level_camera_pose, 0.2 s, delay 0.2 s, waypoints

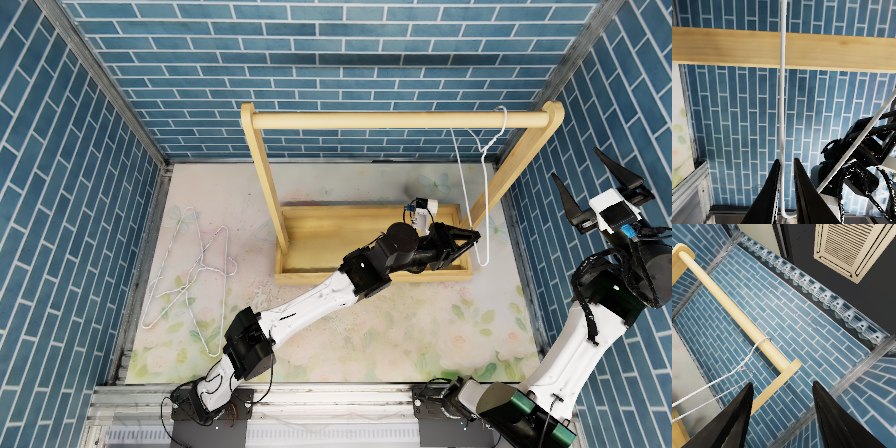R 383 467 331, -54 -24 81, 67 -70 24, 59. L 284 676 304, 97 0 26, -1 -100 5, 15. Camera 1038, 1 90 44, 100 -1 0
R596617333446476581567430524059 L571669326597500526499400505015

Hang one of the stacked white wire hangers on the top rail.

R596617333446476581567430524057 L571670325597501525499400506054
